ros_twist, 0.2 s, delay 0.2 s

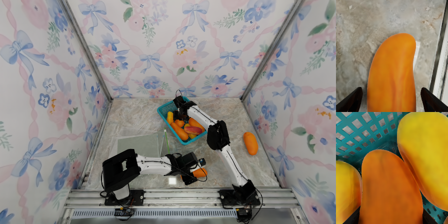R 516 -13 33, 37 10 -92, 5 -99 -9, 66. L 120 -63 40, 9 -52 -85, -96 -26 6, 84. Camera -113 73 882, 63 0 -78, 0 -100 0

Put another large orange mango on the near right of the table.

right_twist: {linear: {x: -0.006, y: -0.004, z: 0.097}, angular: {x: 0.04, y: -0.08, z: 0.00}}
right_gripper: {position: 0.060}
left_twist: {linear: {x: 0.002, y: 0.002, z: -0.001}, angular: {x: 0.00, y: 0.00, z: 0.00}}
left_gripper: {position: 0.085}
